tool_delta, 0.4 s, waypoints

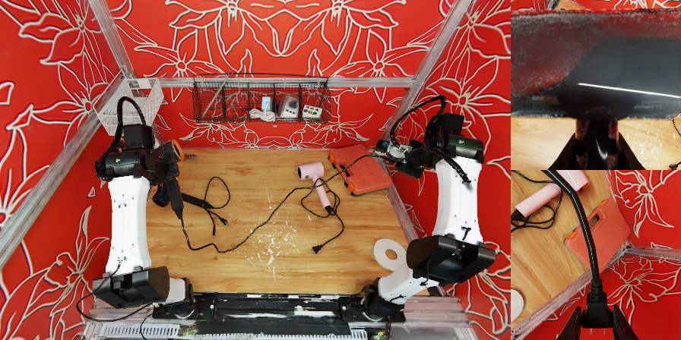R 462 564 512, 1 81 59, 41 -54 73, 27. L -271 558 469, 2 81 59, 92 -24 30, 33. Camera 889, 0 76 65, 100 1 0

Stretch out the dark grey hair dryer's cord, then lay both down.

R500499500500499500473 L501499501501501501467
